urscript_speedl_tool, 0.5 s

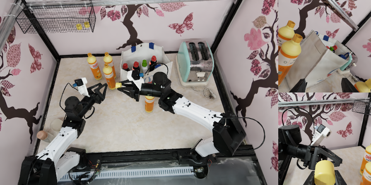R -93 635 398, -99 2 16, 16 2 99, 27. L -199 714 452, 53 2 85, 71 -56 -43, 50. Camera 962, -2 87 50, 100 2 0

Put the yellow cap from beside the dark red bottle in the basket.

speedl(in_tool([0.000, 0.000, 0.000, 0.00, 0.00, 0.00]), a=5) # right
rq_move(255) # right
speedl(in_tool([0.030, 0.149, -0.071, -0.35, -0.50, -1.19]), a=5) # left
rq_move(111) # left
